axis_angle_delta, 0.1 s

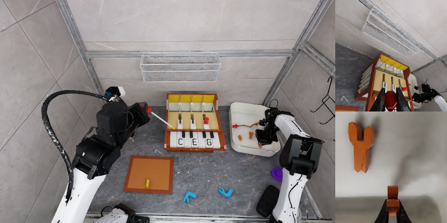R 445 -391 37, 0 -1 -100, -12 -99 1, 12. L 292 222 468, 94 -20 -26, 0 -79 61, 17. Camera -102 92 877, 67 7 -73, 8 -100 -2

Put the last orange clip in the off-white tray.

right gripper: 3.5
left position: 0.0 0.0 0.0; gripper: 0.0
